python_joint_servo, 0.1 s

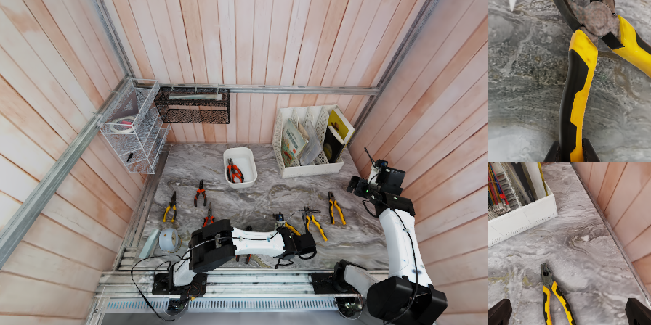R joints -19 62 58 -39 2 2, 303 -417 225, 68 -27 -68, -37 -93 0, 89. L joints -79 117 83 -46 -23 -77, 144 -86 33, 42 -7 -91, -2 -100 6, 14. Camera -121 73 892, 63 -1 -78, -1 -100 1
right.servo_j([-0.337, 1.080, 1.021, -0.673, 0.038, 0.027])
right.gripper.move(0.089)
left.servo_j([-1.382, 2.037, 1.441, -0.810, -0.410, -1.338])
left.gripper.move(0.014)

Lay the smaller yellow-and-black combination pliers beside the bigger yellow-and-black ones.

right.gripper.move(0.090)
left.servo_j([-1.352, 2.165, 1.608, -0.921, -0.451, -1.299])
left.gripper.move(0.000)
